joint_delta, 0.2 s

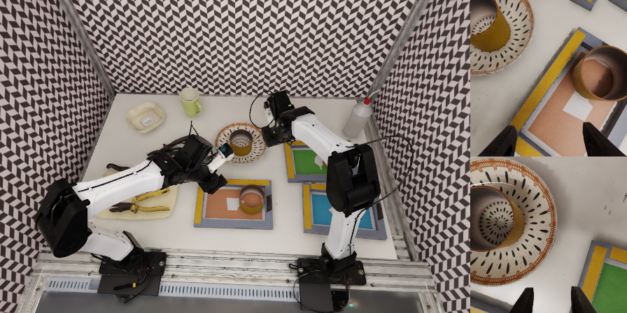R joints 24 106 85 -43 1 3, 416 -130 124, 40 15 -90, 35 -94 0, 31. L joints -44 78 53 -27 4 8, 253 49 134, 37 -47 -80, -79 -61 -1, 57. Camera -191 -28 926, 55 3 -84, 4 -100 -1

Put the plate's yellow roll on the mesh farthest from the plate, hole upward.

R553551575459504502501 L573441455444555579506
